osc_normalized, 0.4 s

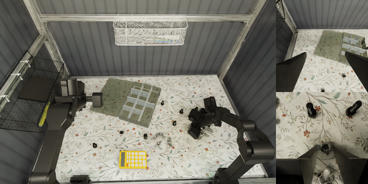R 324 -257 28, 24 32 -92, 80 -60 0, 33. L 349 297 292, 76 -2 -65, -2 -100 1, 86. Camera -116 66 887, 63 -1 -77, -2 -100 0

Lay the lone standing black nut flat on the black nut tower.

[-0.026, -0.017, 0.206, -0.005, -0.003, 0.016, 0.24, 0.000, 0.000, 0.000, 0.000, 0.000, 0.000, -1.00]
